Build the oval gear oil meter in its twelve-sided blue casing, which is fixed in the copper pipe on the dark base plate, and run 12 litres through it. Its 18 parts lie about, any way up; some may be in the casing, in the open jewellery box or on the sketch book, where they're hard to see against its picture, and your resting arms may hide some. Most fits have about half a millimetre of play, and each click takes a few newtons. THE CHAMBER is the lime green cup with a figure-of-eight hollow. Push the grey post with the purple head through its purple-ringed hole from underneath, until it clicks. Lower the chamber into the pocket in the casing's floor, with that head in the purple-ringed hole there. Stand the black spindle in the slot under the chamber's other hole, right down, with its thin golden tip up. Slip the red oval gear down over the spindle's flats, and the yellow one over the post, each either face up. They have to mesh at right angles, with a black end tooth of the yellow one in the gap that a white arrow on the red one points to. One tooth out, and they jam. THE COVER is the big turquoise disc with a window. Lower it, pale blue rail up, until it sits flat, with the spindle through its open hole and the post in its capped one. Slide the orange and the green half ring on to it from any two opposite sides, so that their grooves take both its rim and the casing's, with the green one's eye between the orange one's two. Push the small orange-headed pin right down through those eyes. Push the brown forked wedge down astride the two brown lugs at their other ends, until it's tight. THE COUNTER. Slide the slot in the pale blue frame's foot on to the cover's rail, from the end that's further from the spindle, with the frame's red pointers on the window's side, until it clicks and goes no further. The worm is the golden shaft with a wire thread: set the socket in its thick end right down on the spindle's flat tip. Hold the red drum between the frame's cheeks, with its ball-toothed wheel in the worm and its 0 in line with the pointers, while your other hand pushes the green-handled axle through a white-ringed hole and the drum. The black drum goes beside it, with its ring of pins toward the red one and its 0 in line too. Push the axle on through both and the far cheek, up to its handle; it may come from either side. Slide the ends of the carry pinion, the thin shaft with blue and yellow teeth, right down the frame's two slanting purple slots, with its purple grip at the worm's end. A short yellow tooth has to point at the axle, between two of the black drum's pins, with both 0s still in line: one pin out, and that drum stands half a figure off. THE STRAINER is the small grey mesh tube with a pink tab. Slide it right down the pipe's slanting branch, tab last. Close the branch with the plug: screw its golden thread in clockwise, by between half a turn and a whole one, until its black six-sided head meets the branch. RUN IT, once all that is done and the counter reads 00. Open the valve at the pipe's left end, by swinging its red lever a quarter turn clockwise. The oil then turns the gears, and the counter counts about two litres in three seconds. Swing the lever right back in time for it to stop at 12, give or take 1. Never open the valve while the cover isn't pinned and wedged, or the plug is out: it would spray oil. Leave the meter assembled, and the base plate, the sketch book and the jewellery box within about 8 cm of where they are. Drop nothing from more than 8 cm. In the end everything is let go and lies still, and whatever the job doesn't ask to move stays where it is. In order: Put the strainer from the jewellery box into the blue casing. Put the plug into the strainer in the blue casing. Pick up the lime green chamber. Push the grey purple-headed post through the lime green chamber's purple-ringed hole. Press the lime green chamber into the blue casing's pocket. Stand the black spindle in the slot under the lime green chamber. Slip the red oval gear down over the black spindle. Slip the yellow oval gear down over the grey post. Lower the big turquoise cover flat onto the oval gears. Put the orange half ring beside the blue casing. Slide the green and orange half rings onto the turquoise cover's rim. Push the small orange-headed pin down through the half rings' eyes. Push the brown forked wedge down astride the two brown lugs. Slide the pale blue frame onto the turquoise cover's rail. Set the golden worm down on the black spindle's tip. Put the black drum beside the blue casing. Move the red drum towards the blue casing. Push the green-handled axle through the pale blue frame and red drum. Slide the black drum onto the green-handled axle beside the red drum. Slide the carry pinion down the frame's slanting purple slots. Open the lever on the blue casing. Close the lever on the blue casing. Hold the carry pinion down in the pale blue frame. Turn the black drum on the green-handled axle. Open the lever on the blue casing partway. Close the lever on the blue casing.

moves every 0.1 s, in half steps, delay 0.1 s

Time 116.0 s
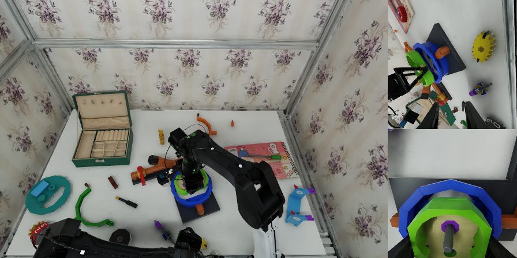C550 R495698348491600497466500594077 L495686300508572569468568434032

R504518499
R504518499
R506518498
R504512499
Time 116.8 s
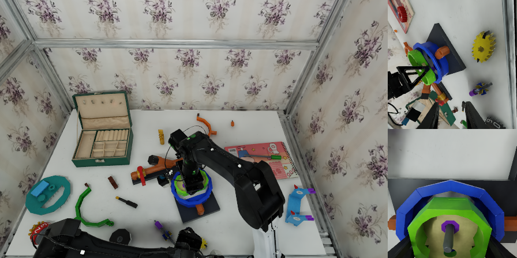C550 R495699348491600497466499594077 L495686300508572569468568434032

R503504500
R503504500
R503504500
R503504500
R503504500
R502504499
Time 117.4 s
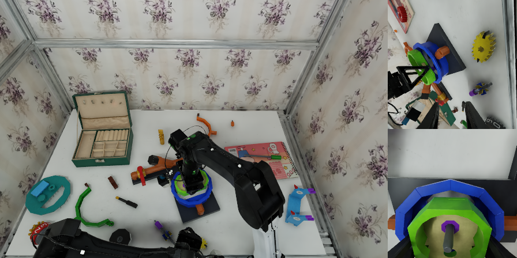C550 R495699348492600498466499594077 L495686300508572569468568434032

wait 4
R501502502
R501504502497502500490
R501504502
R500504503
R498502501
R497502500
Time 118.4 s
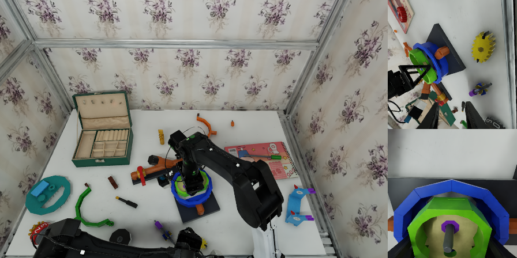C550 R495701348493600496466501594077 L495686300508572569468567433032

R496502501
R498504501
R498510501
R500514500
R497516500
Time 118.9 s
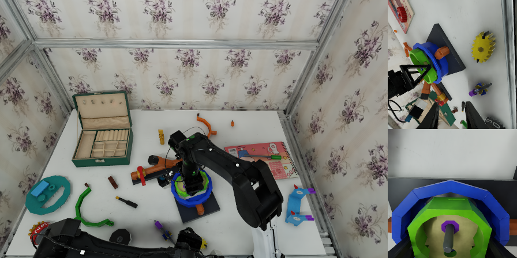C550 R495702348493600497466501594077 L495686300508572569468567433032

R497518500
R497518502
R497516502
R497516502
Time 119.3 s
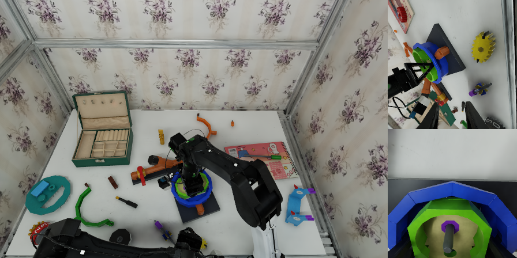C550 R495704348493600496466501594077 L495686300508572569468567433032

R497516502
R497516502
R497514502
R497512500
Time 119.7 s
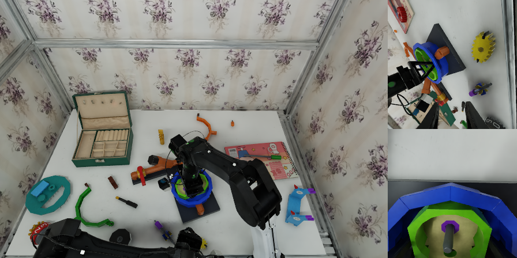C550 R495707348493600497466501594077 L495686300508572569468567433032

R497506500
R500500500
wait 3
L484486502499494493500
L468472505499488488500
L445456508498480481500
L421440513497474477500
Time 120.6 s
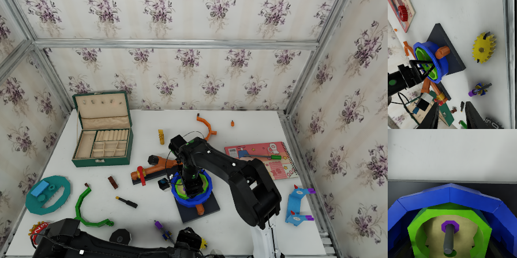C550 R495707348493600497466501594077 L495685300509572569472568433032

L417442514497472477500
L411448519497470480500
L406458523497468480500
L409466523496470485500
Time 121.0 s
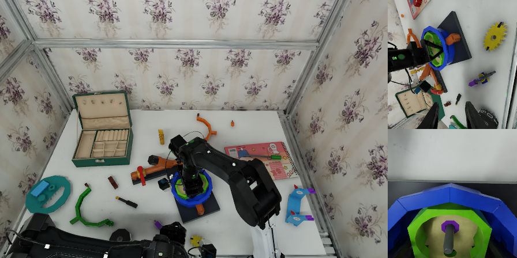C550 R495707348493600497466501594077 L486676301511572569490570429032

L406464523496470482500
L404464524495470481500
L407472524495472484500
R499500498500498500514 L404472527495470484500
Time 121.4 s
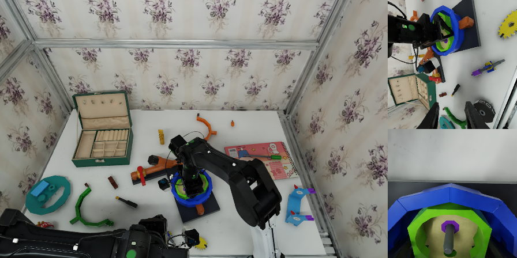C550 R495707348493600497466501594077 L474669305510572569508568427032

R499500498500498500513 L404474527495470484500
R499500498500500500512 L410480525495472487500
R500482500 L406482526495472484500
R501470502 L404484527495470484500
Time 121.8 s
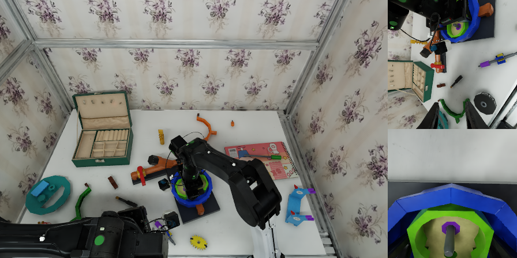C550 R495708348493600497466501594088 L463663309509573568526564428032

R501462502 L410488525495472487500
R501450502 L410488525493472485500
R503442500 L409492526493472485500
R504442499 L414498524493476488500
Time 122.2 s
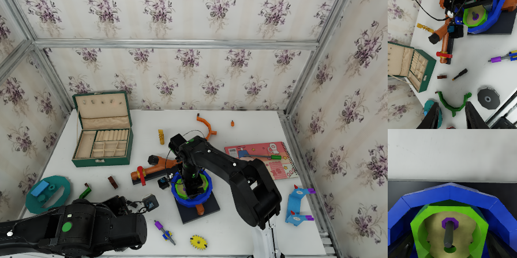C550 R495705349493600496466501594088 L450659314507573568543559432032

R483442491506508498500 L414498524493476488500
R462442481510518497500 L416500525492478486500
R457444481512522496500 L426504522491480489500
R444446470515526496500 L434506519493484488500
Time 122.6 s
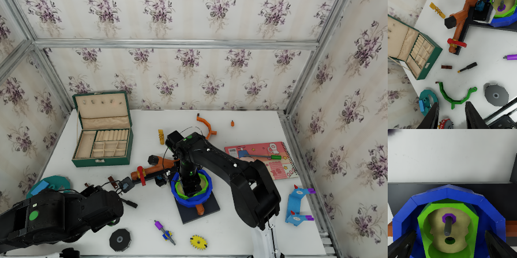C550 R492700348493600498470500595088 L436657319502575566561552440032

R444446468515530496500 L444506519493486488500
R443450466516534498500 L444508523492486486500
R439454464514536499460 L447506524495486484500
R438460463513536500460 L451508525494490482500
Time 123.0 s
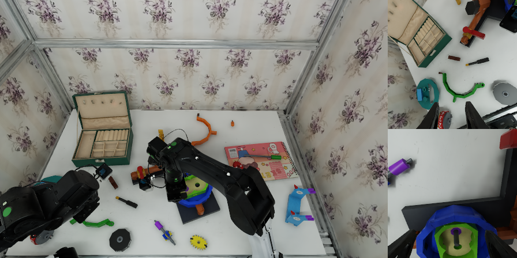C550 R480695341493600503479496598079 L423656323497577564574545449032

R440464466511536501470 L459508525496492482500
R436478467508538504491 L464508528496494482500
R434492468505540503495 L469510532497494480500
R433498469505538503500 L469510532497494480500
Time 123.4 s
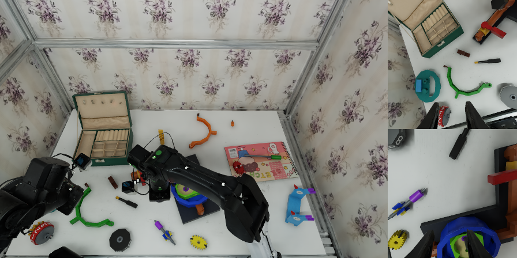C550 R469690333490599508493491599041 L412656327495579561585536461032

R427506476502540506500 L469512535498492478500
R424512481503544510500 L468514537498492478500
R434514491501540512500 L474514535501492482500
R436528509498542514500 L471516538500488480500
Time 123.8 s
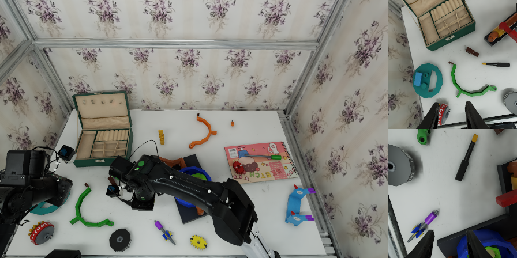C550 R458692327488599508509493599040 L402658331493582558592527473032

R434536526499544518500 L468518537501484479500
R441530528499538518500 L473514531501486482500
R450532534499532518500 L475516533502482480500
R457526536499526518500 L478518530504482482500
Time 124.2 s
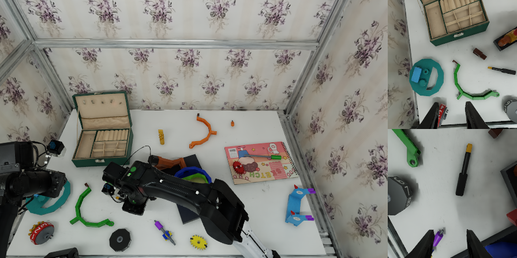C550 R451699328485599509526496596040 L396661335494585553597518483032

R464522536498522517500 L477514526505480483500
R475522533500518513500 L480516523505480483500
R481520528499514508500 L486520521504480482500
R486518521499510506500 L486522518502480483500
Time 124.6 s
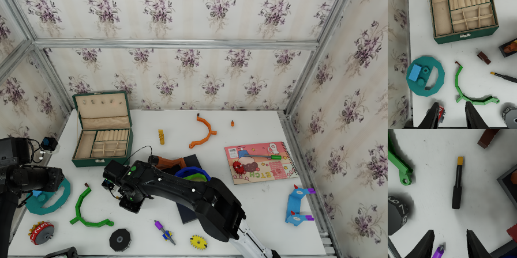C550 R447702332479597509535499594040 L392663338494586551599511494032

R488516517499508506500 L490520516502482486500
R490512516501508504500 L493514513504486489500
R491510515502506503500 L496516511504486489500
R493508513 L495518509504486489500
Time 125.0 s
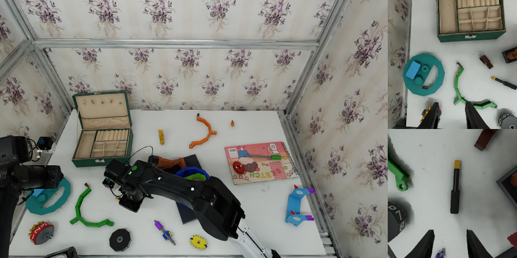C550 R446703333477597508537501593040 L389665340494587549600506503032

R496508511 L495522509501484489500
R496508511 L493520511501484489500
R497510510 L497516510504488492500
R497508510 L498510507503492495500
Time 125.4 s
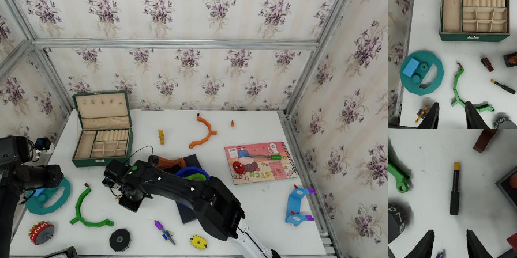C550 R445703333477597509538501593040 L389668340494587548600502510032

R499504508 L499508506505496496500
R499500506 L498504504
R499498506 L498506504
R498496504 L500506503
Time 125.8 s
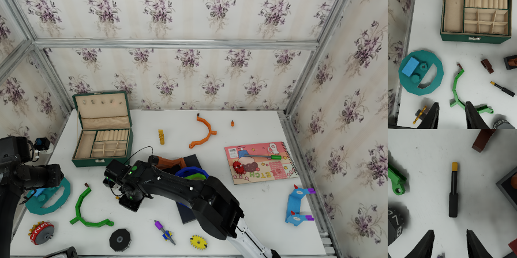C550 R445705334477597509539501592040 L388668341493587548599501512032

R500496503 L502504503
L504498502
L501496502
hold
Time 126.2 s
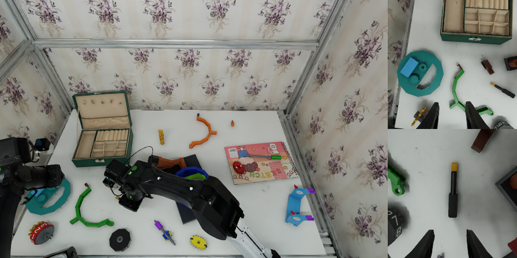C550 R445705334477597509539501592040 L388669341494587549599500512032

hold
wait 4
R494516502
R491532505
R488544507
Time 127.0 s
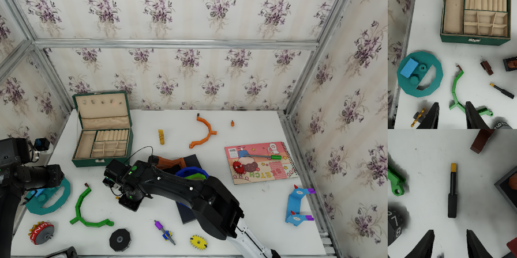C550 R445705334477597509539500592040 L388669341494586550599500512032

R489548506498502501500
R492542503
R497536502
R498532501
